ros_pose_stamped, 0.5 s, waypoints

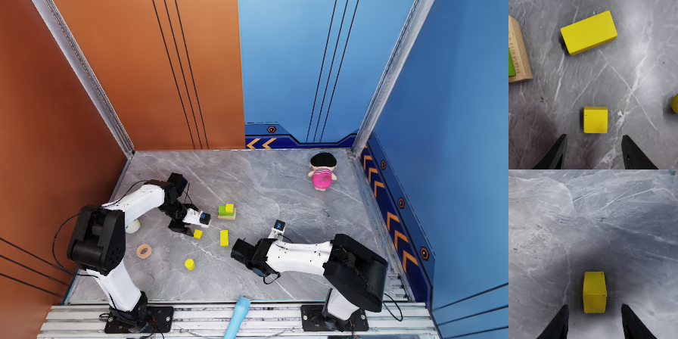R 211 -131 59, 59 -26 -77, -40 -92 0, 53. L 294 175 60, -8 -33 -94, -96 27 -1, 53. Camera -129 -65 899, 65 0 -76, -1 -100 -1
right_pose: {position: {x: 0.2110, y: -0.1310, z: 0.0595}, orientation: {x: 0.921, y: -0.190, z: 0.333, w: 0.071}}
right_gripper: {position: 0.0529}
left_pose: {position: {x: 0.2936, y: 0.1748, z: 0.0597}, orientation: {x: 0.596, y: -0.785, z: 0.109, w: 0.132}}
left_gripper: {position: 0.0534}

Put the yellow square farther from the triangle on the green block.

right_pose: {position: {x: 0.2109, y: -0.1311, z: 0.0594}, orientation: {x: 0.921, y: -0.190, z: 0.333, w: 0.071}}
right_gripper: {position: 0.0542}
left_pose: {position: {x: 0.2915, y: 0.1696, z: 0.0174}, orientation: {x: 0.601, y: -0.782, z: 0.104, w: 0.132}}
left_gripper: {position: 0.0543}
